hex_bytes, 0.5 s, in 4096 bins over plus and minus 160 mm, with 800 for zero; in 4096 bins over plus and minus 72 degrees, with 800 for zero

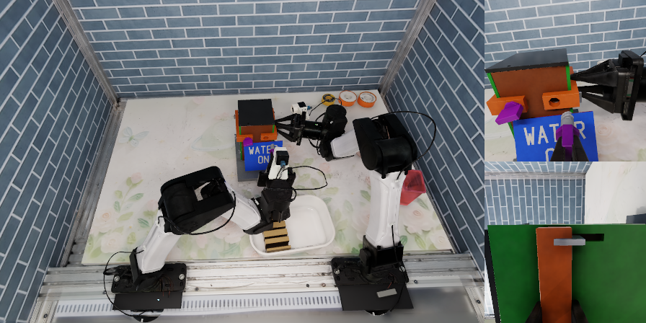R 99 690 622, -98 0 20, 0 100 0, 23. L 81 683 490, -1 0 100, 100 9 1, 8. Camera 836, -2 82 57, 100 2 0

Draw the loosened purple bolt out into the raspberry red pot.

8008008008007FE804FFF8067FE7F28047FF800FE8
